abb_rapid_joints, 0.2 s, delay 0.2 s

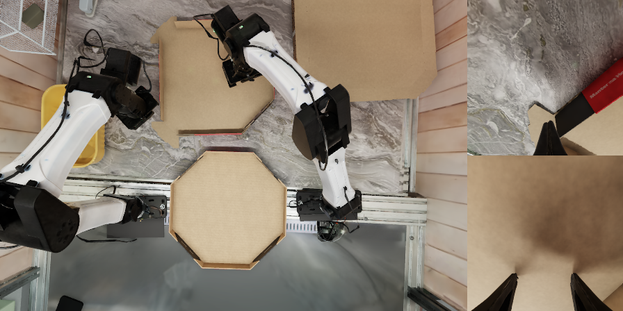R joints 34 140 121 -71 1 13, 395 -45 21, 0 -1 -100, 34 -94 1, 59. L joints -13 95 64 -57 1 -54, 283 238 57, 1 -1 -100, 66 -75 2, 0. Camera 139 -13 739, 2 0 -100, -3 -100 0
T_ROB_R: MoveAbsJ [33.6,139.8,120.9,-70.6,1.1,13.2], vmax, fine, tool0;
T_ROB_R: g_MoveTo 58.9;
T_ROB_L: MoveAbsJ [-12.7,95.3,63.8,-57.5,0.5,-54.1], vmax, fine, tool0;
T_ROB_L: g_MoveTo 0.0;

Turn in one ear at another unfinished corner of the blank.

T_ROB_R: MoveAbsJ [33.5,141.3,120.7,-70.0,0.8,12.4], vmax, fine, tool0;
T_ROB_R: g_MoveTo 59.9;
T_ROB_L: MoveAbsJ [-11.9,97.9,62.2,-54.3,0.2,-57.3], vmax, fine, tool0;
